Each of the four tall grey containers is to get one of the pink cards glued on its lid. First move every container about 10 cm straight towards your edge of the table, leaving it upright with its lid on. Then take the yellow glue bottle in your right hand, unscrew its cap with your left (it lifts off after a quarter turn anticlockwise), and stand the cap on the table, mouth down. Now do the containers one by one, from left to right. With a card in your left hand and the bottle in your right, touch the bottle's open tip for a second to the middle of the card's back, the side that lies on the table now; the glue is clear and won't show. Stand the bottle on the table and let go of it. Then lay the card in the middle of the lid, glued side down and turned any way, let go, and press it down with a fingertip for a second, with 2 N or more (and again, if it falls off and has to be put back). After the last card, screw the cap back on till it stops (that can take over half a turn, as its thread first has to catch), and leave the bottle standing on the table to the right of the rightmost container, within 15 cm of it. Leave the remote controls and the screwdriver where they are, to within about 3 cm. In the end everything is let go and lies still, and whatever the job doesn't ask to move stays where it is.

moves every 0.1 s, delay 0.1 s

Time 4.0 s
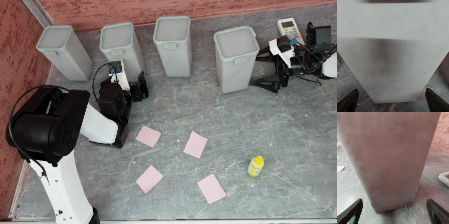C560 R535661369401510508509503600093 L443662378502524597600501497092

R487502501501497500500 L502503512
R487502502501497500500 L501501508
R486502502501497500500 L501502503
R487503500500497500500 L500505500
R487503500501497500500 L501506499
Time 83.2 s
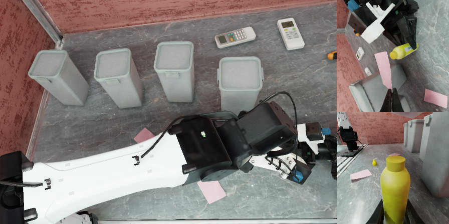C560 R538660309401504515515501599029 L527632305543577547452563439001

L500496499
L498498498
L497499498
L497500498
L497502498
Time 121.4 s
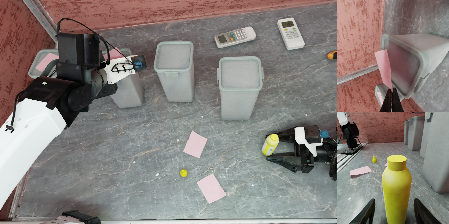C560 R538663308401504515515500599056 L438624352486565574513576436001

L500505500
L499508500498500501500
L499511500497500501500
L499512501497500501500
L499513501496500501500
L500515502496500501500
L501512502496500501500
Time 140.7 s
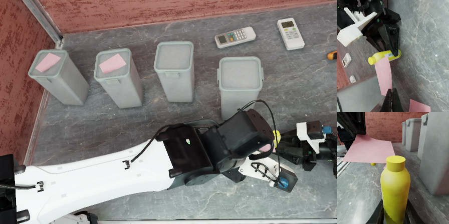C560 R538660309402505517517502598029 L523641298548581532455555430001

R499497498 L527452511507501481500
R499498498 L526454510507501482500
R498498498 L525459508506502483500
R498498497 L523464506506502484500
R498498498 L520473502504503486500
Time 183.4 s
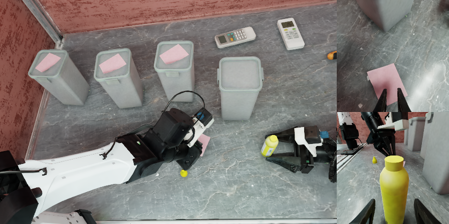C560 R538663308401504515515501599056 L495667313546581535562498422013

L505496510
L504496510
L504496510
L504496510
L503497508
L501499504
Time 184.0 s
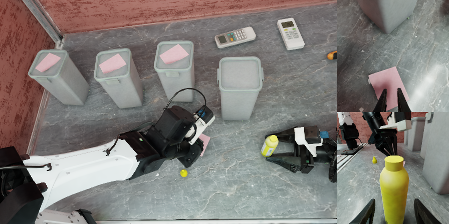C560 R538663308401504515515501599056 L496666316547581536563498422013

hold
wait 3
L500504500499500501500
L500509499498500502500
L500514498497500503500
L500517497497501504500
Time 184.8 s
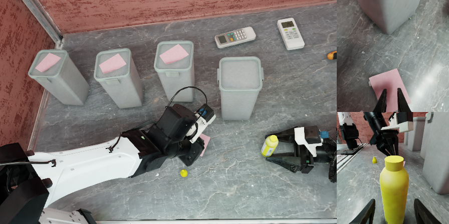C560 R538663308401504515515501599056 L496668316545582535563498423013

L501514498497501503500
L502511499498501503500
L503507499
L501508498499501502500
L500508496
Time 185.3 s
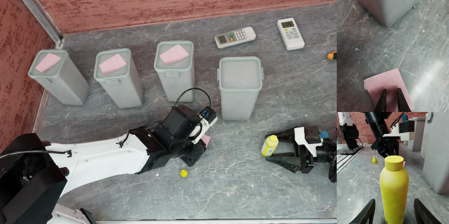C560 R538663308401504515515501599056 L496672316542584533563498423013

L499508496
L501508492499502502500
L503508487499504502500
L505508482499505502500
L507508477498507502500
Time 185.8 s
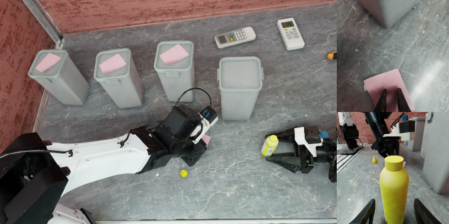C560 R538663308401504515515501599056 L497672316543584533563499422013

L507509473498508502500
L505509473498508502500
L503509472498508502500
L502509471498508502500
L501509470498508503500
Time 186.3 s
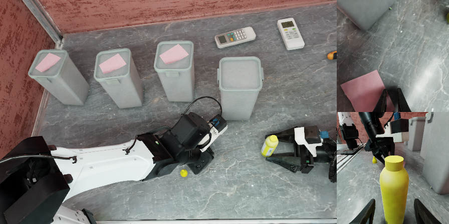C560 R538663308401504515515501599056 L502672309546584530556499417013

L500509469497508503500
L500507471498508502500
L499507472498508502500
L499507470498508503500
L500507470498508503500
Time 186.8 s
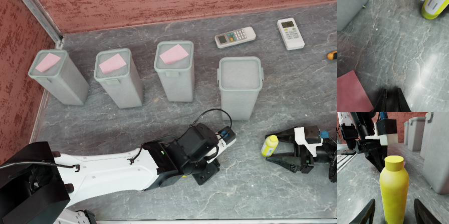C560 R538663308401504515515501599056 L506672302548584525548499412013

L499507470497508503500
L498507472498508503500
L497507472498508503500
L498507471498508503500
L497507471498508503500
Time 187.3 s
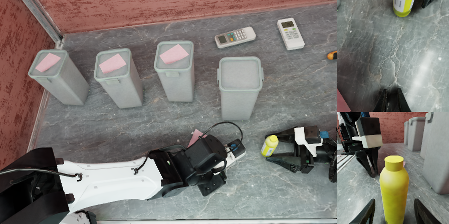C560 R538663308401504515515501599056 L509672294550584521540499408013

L497507472498508503500
L497507473498508503500
L497507473498508503500
L498507472498508503500
L498508472498508503500
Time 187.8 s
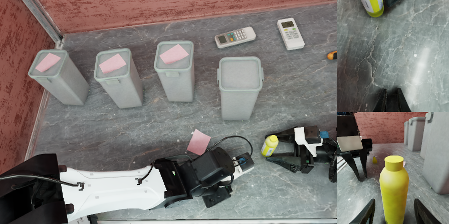C560 R538663308401504515515501599056 L512672286551584516532499405013

L499507473498508503500
L499508474498508503500
L499507476498507503500
L499508477498507503500
L497508483498505503500
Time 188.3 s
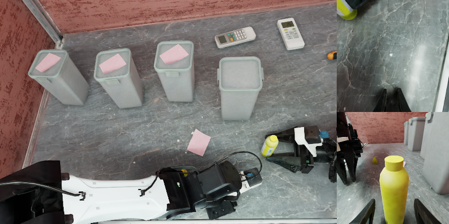C560 R538663308401504515515501599056 L514672279552584512524499403013

L496508488498503503500
L495508491498502503500
L495507492498502503500
L495501492499502501500
L495494492500502499500
L495482493501502495500
L495471494501501491500
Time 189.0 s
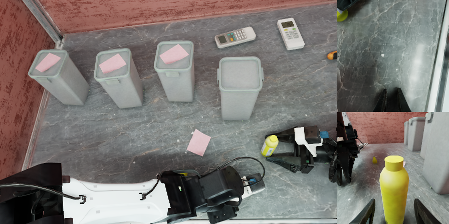C560 R538663308401504515515501599056 L515671277553584511522499402013

L496468496502501490500
L496472496502501491500
L494487496501501495500
L492497495
L493502495
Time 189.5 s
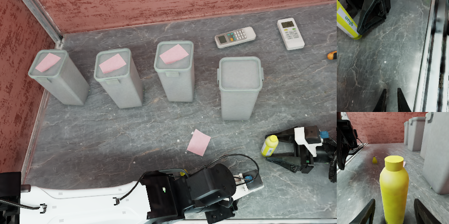C560 R538663308401504515515501599056 L515661277562578513522499402013

L494501496
L495500496
L495500496
L497499497
L500497498
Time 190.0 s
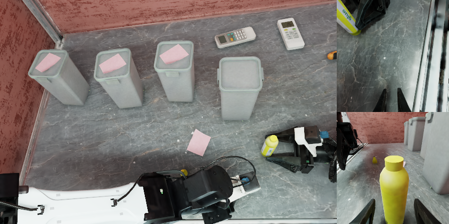C560 R538663308401504515515501599056 L513662276561578512521499402013

L501498499
hold
hold
hold
L501498501
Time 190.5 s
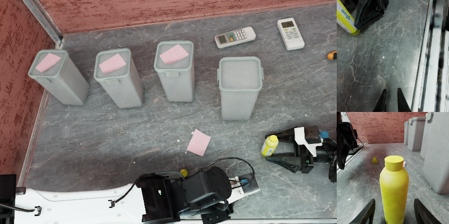C560 R538663308401504515515501599056 L513662276562578512521499402013

hold
hold
hold
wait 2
L490501515493497505509
L479501529487494509509
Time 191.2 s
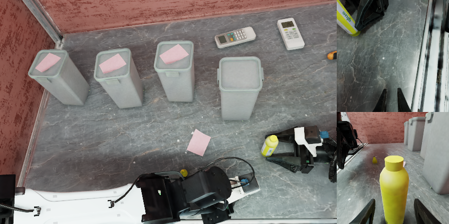C560 R538663308401504515515501599056 L513662276562578511521498402017

L466501546479488514505
L460498550473485516500
L456500547468483515500
L452505542465480515500
L453507540466477510500
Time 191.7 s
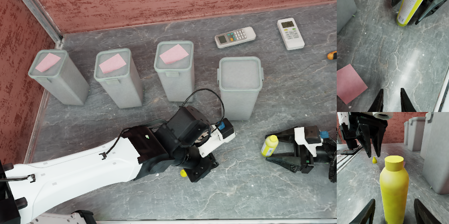C560 R538663308401504515515501599056 L500659303550586505549476416022

L458505541468475505500
L470508535476477500500
L483511528483480497500
L496515513491487496500
L506516507496492495500
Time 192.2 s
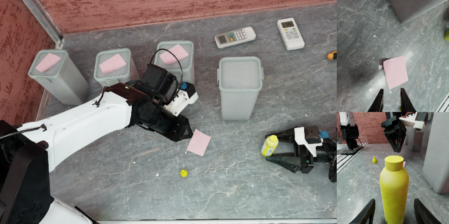C560 R538663308401504515515501599056 L489661320550587500570460442022

L506513503497496496500
L502512499496498499500
L501509498496499500500
L499509496495499501500
L498509495495500501500
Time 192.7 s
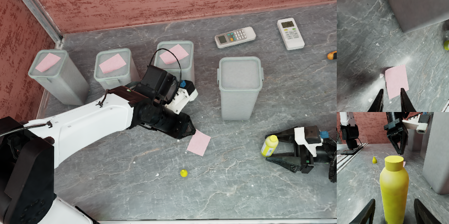C560 R538663308401504515515501599056 L491662323553585504571458443022

L498510494495500501500
L498508494495500501500
L498506495496500501500
L498503496
L498502497
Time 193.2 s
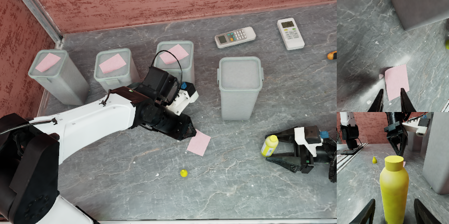C560 R538663308401504515515501599056 L491664321553585500571456444022

L498501499
hold
hold
hold
hold
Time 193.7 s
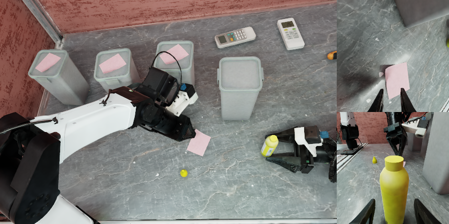C560 R538663308401504515515501599056 L490664321552585499571456445022

hold
L501499503503500498500
L501500505506499497500
L502500508509499495500
L503497510511499493500
L505491515514498491500
L507486517517498489500
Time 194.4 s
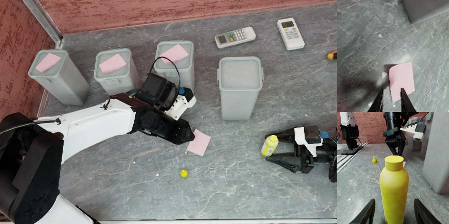C560 R538663308401504515515501599056 L489668321554584503571456445022

L508483517517498489500
L508483517516499490500
L508483516513499492500
L507484513510499494500
L506485510508500495500
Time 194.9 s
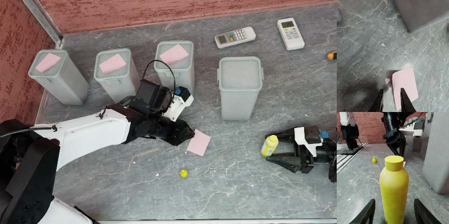C560 R538663308401504515515501599056 L490667323560579512569458441022

L504486508507500496500
L504487506506500496500
L503488505505500497500
L502493504503500498500
L501498502
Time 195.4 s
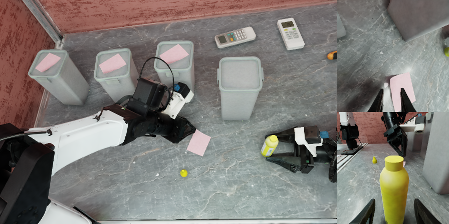C560 R538663308401504515515501599056 L491664325563576517567459438022

hold
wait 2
L501503500
L502506500499500501500
L504509500498501502500
L506512501497501502500
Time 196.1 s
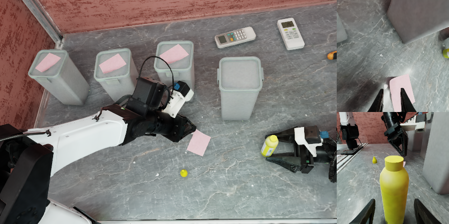C560 R538663308401504515515501599056 L491663326563576517567459438022

L508515501496502503500
L510513503497502502500
L511508505498502501500
L512506504
L512505504499502501500
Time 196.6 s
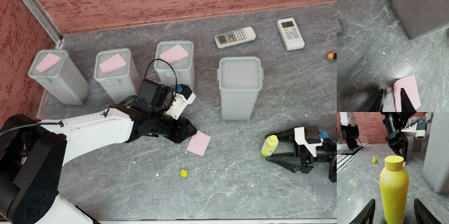C560 R538663308401504515515501599056 L492669325561578513568458440022

L511505503
L510502504
L508501503
L507501503
L506501503
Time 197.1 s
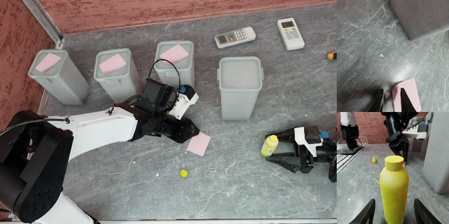C560 R538663308401504515515501599056 L493670325561578512567457440022

L506501504
L506501503
L505501503
L502501501
hold
hold
